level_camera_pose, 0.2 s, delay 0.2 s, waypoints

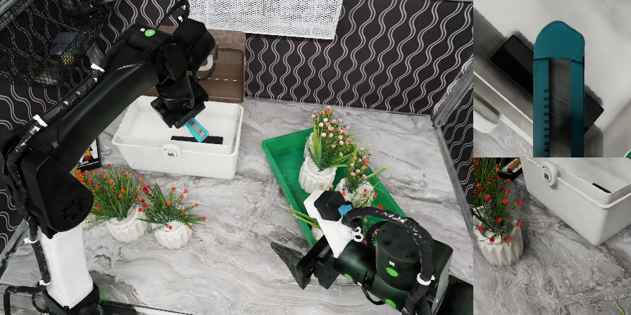R 104 477 223, -65 37 66, 71 0 70, 100. L -113 483 494, -1 93 38, 76 -24 60, 26. Camera 720, 0 79 62, 100 0 0
R526619306435537566571500570100 L472621374499593538576476560026

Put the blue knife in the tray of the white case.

R526619306434537566571500571100 L462626387491593536548473583000
